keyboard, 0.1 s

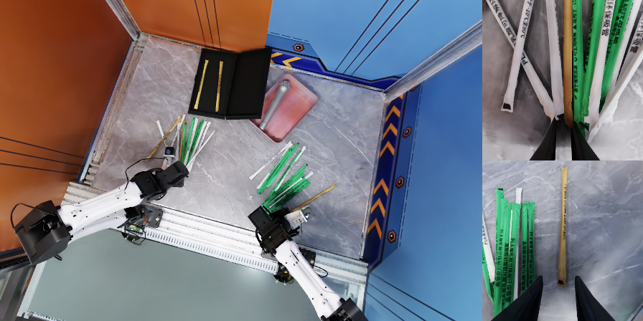R 194 851 -64, 54 77 34, 52 2 -86, 38. L -263 885 99, 2 94 35, 100 0 -7, 17. Camera 900, 0 99 17, 100 0 0

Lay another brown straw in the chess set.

-
